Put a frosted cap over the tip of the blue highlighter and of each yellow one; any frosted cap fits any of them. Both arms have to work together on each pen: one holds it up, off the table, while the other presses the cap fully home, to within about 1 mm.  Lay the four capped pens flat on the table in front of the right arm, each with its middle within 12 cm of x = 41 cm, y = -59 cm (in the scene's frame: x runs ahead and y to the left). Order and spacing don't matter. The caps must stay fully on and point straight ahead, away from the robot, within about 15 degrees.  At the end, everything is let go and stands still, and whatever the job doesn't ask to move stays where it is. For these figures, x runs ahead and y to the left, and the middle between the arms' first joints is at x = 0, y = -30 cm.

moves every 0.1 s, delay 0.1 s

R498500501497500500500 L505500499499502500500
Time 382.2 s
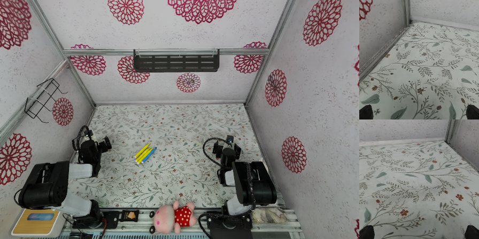C551 R565704371518529594598498482093 L382699373466537586593501536093

R496501502495499501500 L509501498498505500500
R490500506485498502460 L527501495494514501460
R483498511478497503460 L544500492491522502460
R474501513465495505460 L567501487487534503460
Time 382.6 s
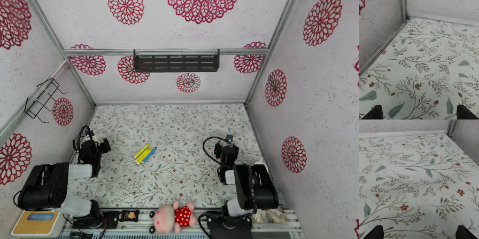C551 R563703374516538591599497484054 L388699372473541587596503528054

R470514508451495506470 L581507483482542503472
R469529499439495507479 L590513479477547504482
R467538491433494507494 L594514478475550505495
R466543482428494507500 L589511478477548504500
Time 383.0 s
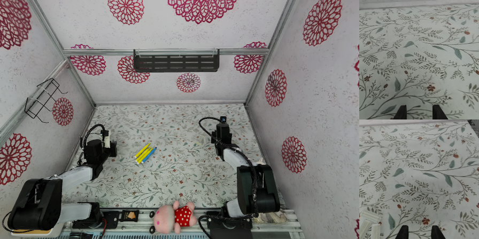C551 R555697384510564576599497490024 L409700368504553585599506491026

R465538477427493507500 L582511476479545504500
R467529472432494507500 L562516478482536503500
R470521467436495506500 L546521481485528503500
R477515460447496504500 L526522486490518502500
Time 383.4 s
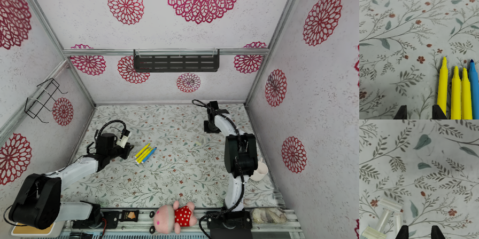C551 R545704392501596529600499498024 L433702364535568565586503450026

R483509457457497503500 L515519492495511501500
R491503456469498502500 L510512497499507500500
R495498464478499501500 L507508500501504499500
R497498471485499501500 L506504500502504499500
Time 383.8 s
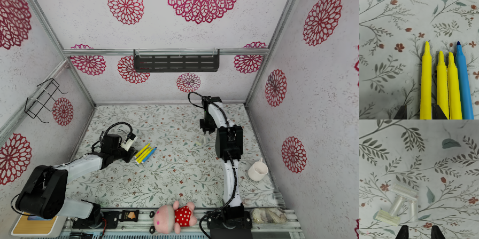C551 R540707388498600497600502500024 L436709361539574555581500442026

R497500480490499500500 L505503500502503499500
R497502485492499500500 L505501501502503499500
R497502488493499500500 L505500500502503499500
R498503490494499500500 L505500500501503499500
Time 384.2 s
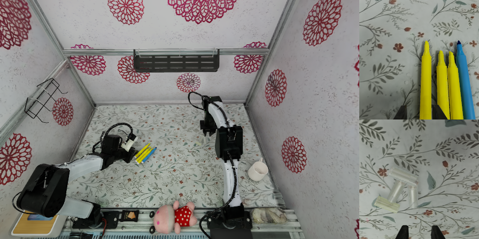C551 R540706384498599490600502500024 L437710362540573556581501442026

R498502494496499500500 L505500499501503499500
R499501496 L504500499
R500499499 L503500499
hold
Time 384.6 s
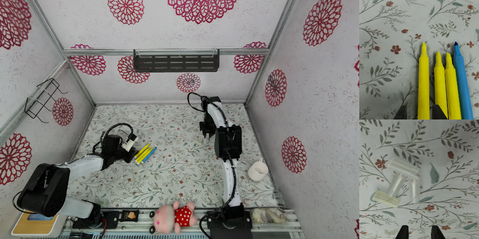C551 R539707381498599485600502501024 L438710361541572555580500440026

hold
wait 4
R500503502 L500502500
R500507502 L500504500
R499518503501501501500 L500509501501500500500
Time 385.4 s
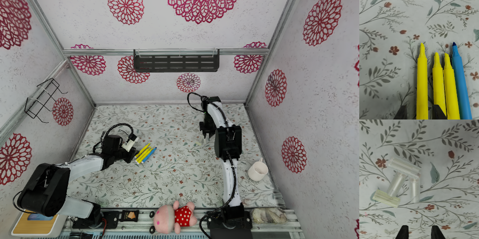C551 R539707382498599485600502501024 L438710361542572555579500439026

R498529503 L501512502
R498532501 L501512503502501499500
R498529503 L501509504503501499500
R498524504 L501506505504500499500
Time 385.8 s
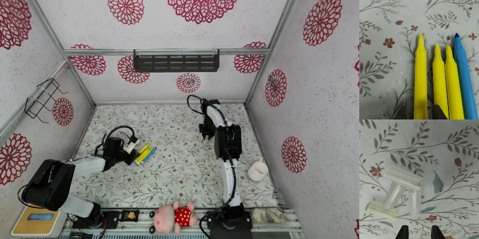C551 R539713382497599485600503501024 L438715361542573554579500439026

R498522502 L500506505503500499500
R499520500 L500506505
R499519499 L500506505
R499516499 L499503504
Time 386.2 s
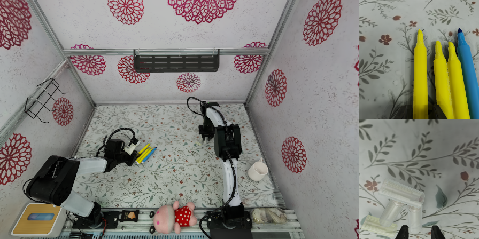C551 R539717383497599487600503501024 L439718361543572554579500438026

R499514498 L499501503
R499512498 L499499503
R499511497 L499499502
R499510496 L499499502
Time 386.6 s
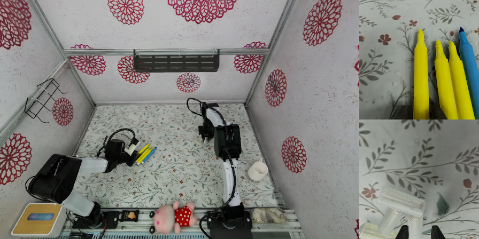C551 R539718383497599488600503501024 L439719361543571555579500438026

R499509496 L499499501
R499509495 L499500501
R500507496
R500505498
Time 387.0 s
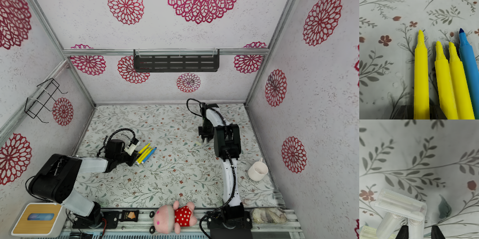C551 R539720383497599487600503501024 L439719361543571555579501438026

R500502500
hold
hold
hold
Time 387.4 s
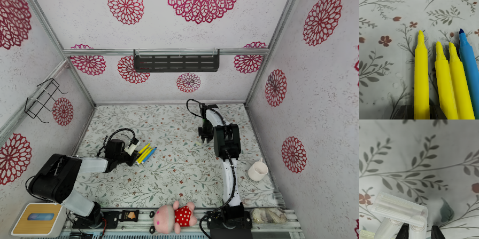C551 R539721382497599486600503500024 L439719361543571555579501438026

hold
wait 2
R500500499501500500476 L500500500500500500474
R500500499501500500476 L500500500500500500474
R500499500501500500486 L500500500500500500487
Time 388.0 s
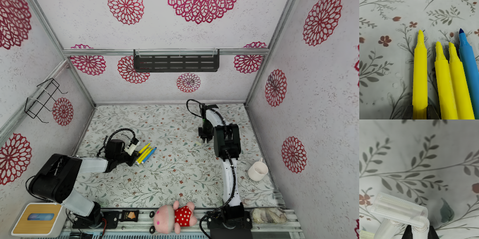C551 R539721382497599486600503500014 L439719361543571555579500438013

R500499500501500500486 L500500500500500500487
R500499500501500500486 L500500500500500500487
hold
hold
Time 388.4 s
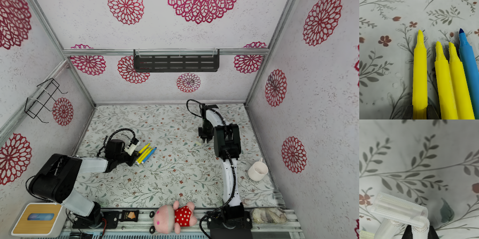C551 R539721382497599487600503500014 L439719361543571555579500438013

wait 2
R500495500 L500495500
R500490500 L500490500
R500478499 L501478500
R499466499500501500490 L502465499
R491462494500507500490 L512462497501502500490
R483463490502513500490 L520466494502504500490
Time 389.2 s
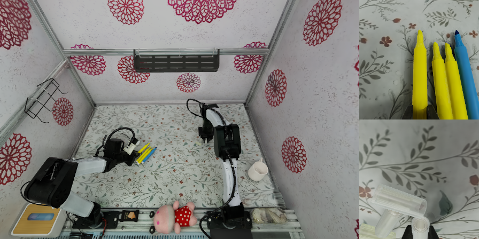C551 R538717382497599486600503499014 L439713361544571556578501438013

R467472476501526500490 L539482480499508500490
R455476466502537500490 L551493472498510501490
R444478462503548501490 L563494467499512501490
R438481464505555501490 L567492467500512500490
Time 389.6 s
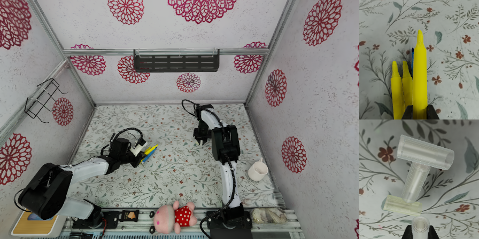C551 R528715372496598483597500477014 L453710353551571548568501427013

R441483470507557501490 L562491473501509500490
R445485475507556501490 L557491480501507499490
R459485486507546501490 L540492491501502499490
R470486495506537502490 L528491498502500499490
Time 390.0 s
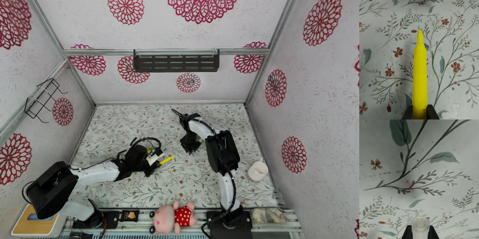C551 R509714359492599487576498435014 L474711340558573537553500415013

R484486503506525502490 L515489505502497498490
R492487506505516502490 L508489509503496498490
R498486507505509501490 L504489510503496498490
R500486507505506501490 L504490510503496498490
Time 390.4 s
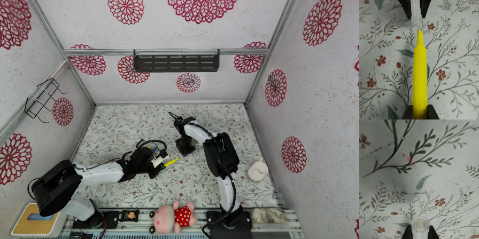C551 R503714357489599491558499418014 L479711339559573536552500415013

R501486506504503501490 L504490509502496498490
R501486506504502501490 L504490509502497498490
R501487505504501501490 L504491508502497498490
R501490504 L502494505
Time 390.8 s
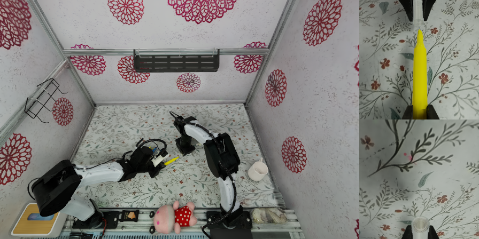C551 R503711358488599494556502417014 L480709340559571538554501416013

R501495503 L500498502
R501498503
R501500502
R500500502
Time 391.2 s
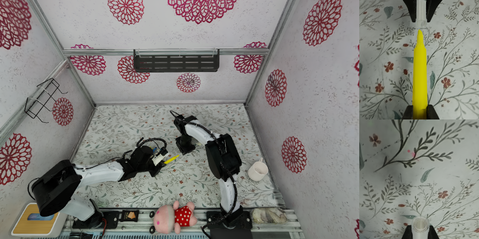C551 R503710358487599495556503417014 L479708341558571539555501417013

hold
hold
hold
R501502499
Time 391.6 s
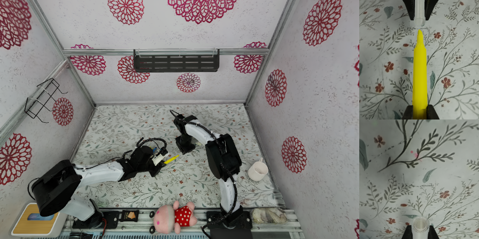C551 R503710359487599496556504417014 L479708341558571539555501417013

R501502499
R499503499
R498503498
R497504497
R497504497499501501490
R498504497
R498504497
R498504497
R498504497
R498504497
R498504497
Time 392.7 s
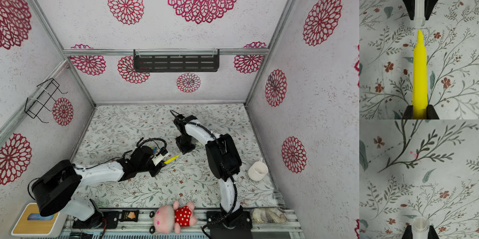C551 R503710359488599496555504417014 L480708341558571539555501417013

R498504497
R498502498
R498501499
R498500499
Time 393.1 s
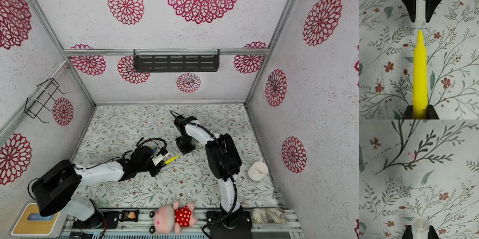C551 R503711358488599496555503416014 L480708341558571539555501417013

hold
hold
hold
hold
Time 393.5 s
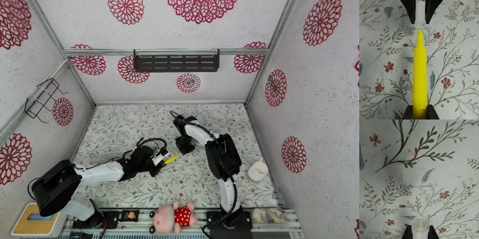C551 R502711358487599496555503416014 L480708341558571539555501417013

hold
R499500499
R498500498
R495500497
R494500495
R491500494
R490500493499500499490
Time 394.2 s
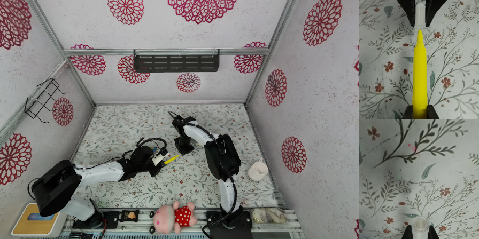C551 R501711357487599495555503417014 L479709341558571539555501417013

R489500492
R489500492
R490499493
R491499495
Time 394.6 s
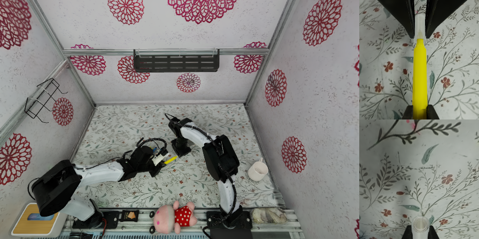C551 R497711354487599495555503417014 L480709341558571539555501416013

R491499495499500500490 L502497502501500499490
R491499494498499501490 L504493503502500498490
R486498491497498503490 L509486507505501495490
R481497488496498506490 L513479510507501493490
R474495483494497508490 L518470514510501489490
R467494478492496511490 L524460518512501486490
R463493474491495513490 L527454520514502484490
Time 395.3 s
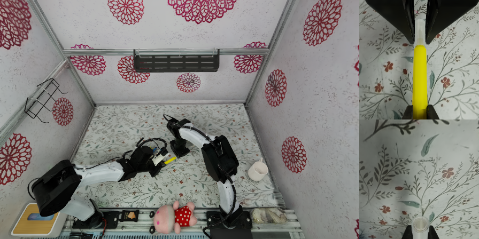C551 R495711353487599494555503417014 L480709341558571539555501416013

R460492472490494515490 L530447522516502482490
R460492473489494515490 L530447522516502482490
R461492473489494515490 L530447522516502482490
R461492473490494515490 L530447522516502482490
R461492473489494515490 L530447522516502482490
R461492473489494515490 L530447522516502482490
R461492473489494515490 L530447522516502482490
R461492473490494515490 L530447522516502482490
R461492473489494515490 L530447522516502482490
R461492473490494515490 L530447522516502482490
R461492473489494515490 L530447522516502482490
R465493476491495514490 L527453520515502484490
R469493478492496512490 L524458518513502486490
R480496486495497508490 L515473511508501491490
R491498494498499503490 L506489505503501496490
R494499496499499502490 L503494503502500498514
R498499499500500500490 L501499501500500500513
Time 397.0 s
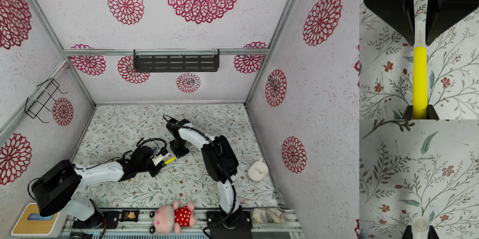C551 R495711353487599494555502417014 L480708341558571539555501416014

R498499499 L501498501500500499511
L500499500
L500492499
L500485499
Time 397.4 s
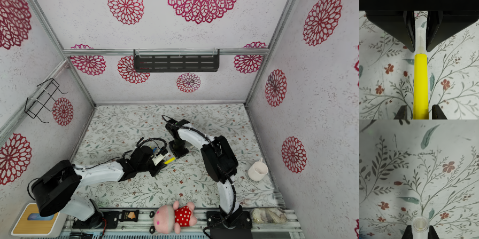C551 R494710352487599494555502417014 L480707341559570540555501416025

R505499503500498500490 L495483501
R509499504500497500490 L491484503499498501500
R525499509500490500490 L474494507498494502500
R541500514500484500490 L458502513496491503500
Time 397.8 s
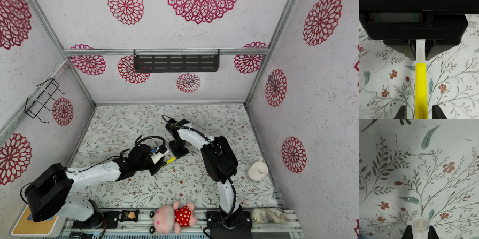C551 R495710352486599494557503418014 L480701342560568542555502417025

R563500521500477500490 L436507521496486504500
R576500523500470500490 L424514521495484504500
R583499523500464499490 L423517517494485504500
R585498523500459499490 L428517515494486504500
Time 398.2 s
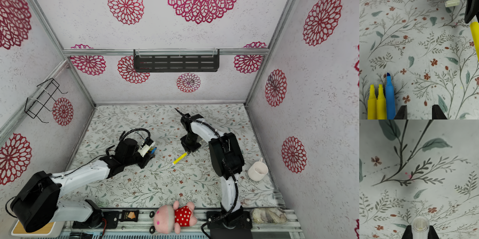C551 R513711361486599492569504427014 L460699351552567554570502429025

R584499524501457498490 L446519509494491503500
R584500527501455498490 L461522503495495502500
R584503526500455498490 L480526496495500502500
R584503525499455498490 L492528494495502501500
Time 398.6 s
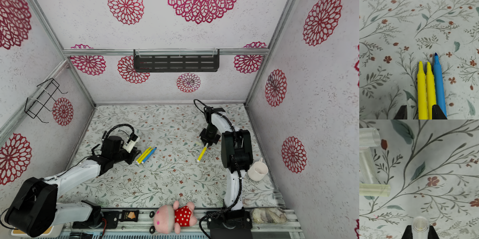C551 R540710370489599491588506453014 L442702357542569559580503440025

R576505522498459498490 L499525495496503500500
R567507519498462498490 L500524496497502500500
R546513514497470499490 L499518496
R531518511496476499490 L499513497
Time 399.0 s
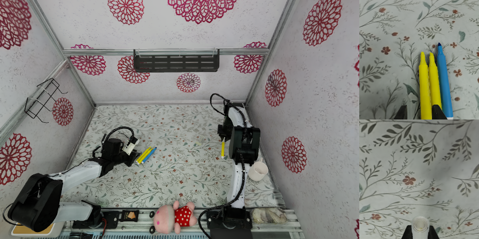C551 R565711379493599490599505484014 L441707356542570558580502440025

R514523508496483499490 L499510497
R507525508497489500490 L499511497497501500500
R505521507498494500490 L498512495496501501500
R504517509500496499490 L498512495496501501500
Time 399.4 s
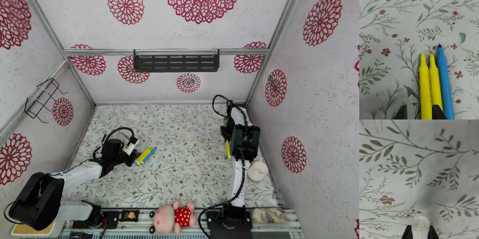C551 R570718381495599486600505499014 L441708356542569558580502440025

R504510508501497499490 L499507496497501501500
R504506506 L499504497
R503505505 L500502498
R503505504 L499502498
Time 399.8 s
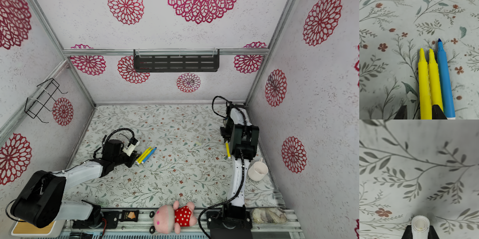C551 R570720382495599486600505499014 L441709356543570557579502439025

R503505504500498499514 L499502499
R503505503500498499510 L499502499
R503504503500498500508
R502503501
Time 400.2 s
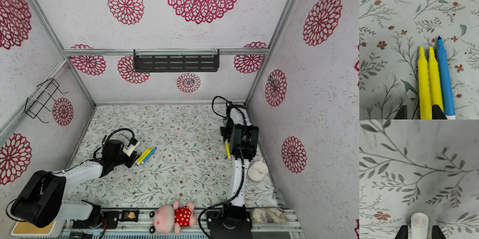C551 R571720383496599486600504500025 L441710355542571556579501439025

hold
hold
hold
hold
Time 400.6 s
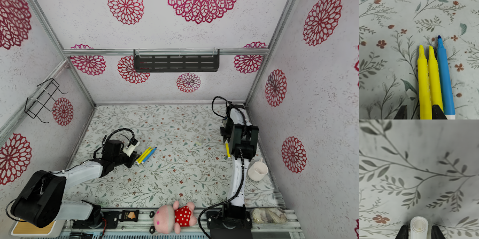C551 R571721383496599486600504502024 L441710355542571556579501439025

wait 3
R499493499
R500487497
R500472494499501499500
R500458490
R496459491499502499500
R492464490500503499500
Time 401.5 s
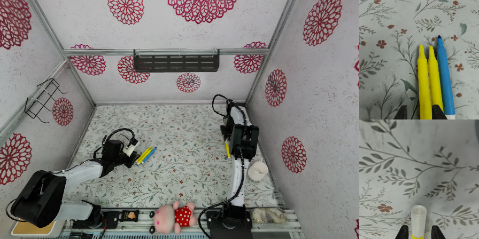C551 R571716383496599486600504502024 L441710355542571556579501439025

R476473493500509500500
R461477497501514500500
R437480503502521500500
R421481507503527500500
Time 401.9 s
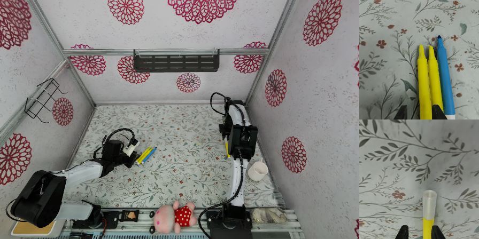C551 R565713383497599484600502495024 L441710355542571556579501439025

R417483508503530501500
R420487508502532502500
R441493503499529502500
R458501499496526502500
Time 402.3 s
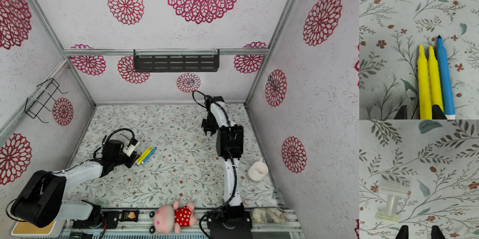C551 R539708387495600492597503475024 L441710355542571556579501439025

R478503495495519501500
R490501494496513501500
R496498495497508501500
R498498496498505501500
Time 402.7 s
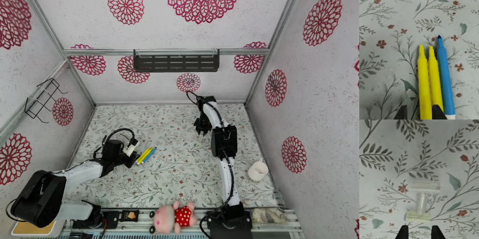C551 R531709388493599491591503460024 L441710355542571556579501439025

R498498496498504501500
R498498496498503501500
R498498496
R499499498
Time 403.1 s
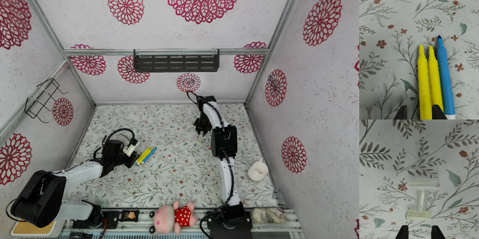C551 R531709387492599490590503457024 L441710355542571556579501439025

hold
hold
hold
hold
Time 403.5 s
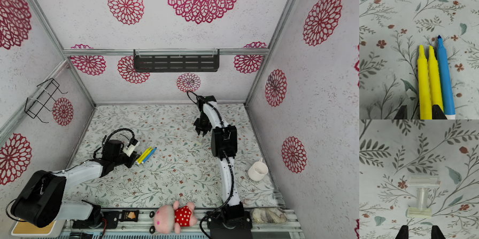C551 R530708387491599489590503456024 L441710355542571556579501439025

hold
R500503500500500500508 L500501500
R501506500500500500508 L500503500500498500500
R502515500500500500505 L500507500500496500500
R503524500 L500512500500494500500
R502526500500501500500 L499515498500494500500
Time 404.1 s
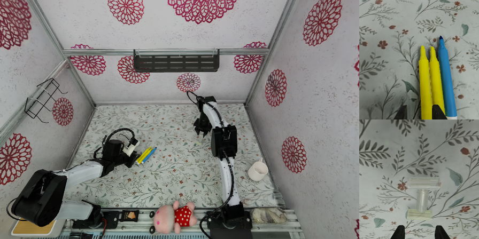C551 R531712386492599488590502456032 L440711356541571558580502441025

R502521503 L499517497499495500500
R502516505503501501500 L499515497500496500500
R502515505503501501500 L500513499
R502513503 L501513497
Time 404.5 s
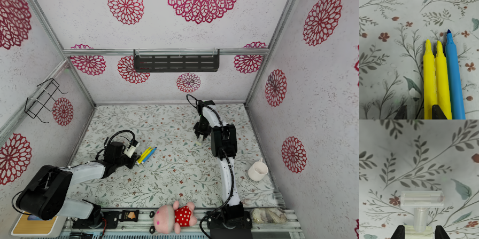C551 R531717386492599488590502456032 L440715356539571558582501443025

R502511503 L501512497
R502508503 L500512496
R502505502 L499512493
R502503502 L499513491497499501500
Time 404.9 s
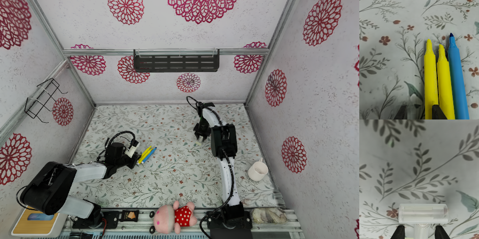C551 R531720386491599489590503456032 L440716358540569561583502444025

R502503500 L498513490496500501500
R502502500 L498513490495499502500
R502502499 L498513489495499502500
R502501499 L498513489495500502500
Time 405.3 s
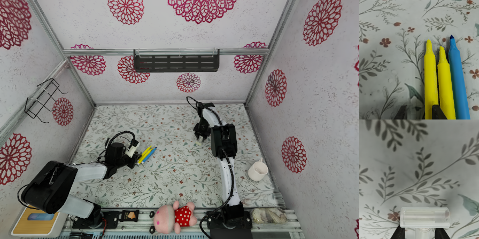C551 R531721387491599489590503456032 L441716358540568562583502444025

L498512489495500502500
R501498501 L497512490495500502500
R501498501 L497512490495499502500
R501498501 L496512491495499502500
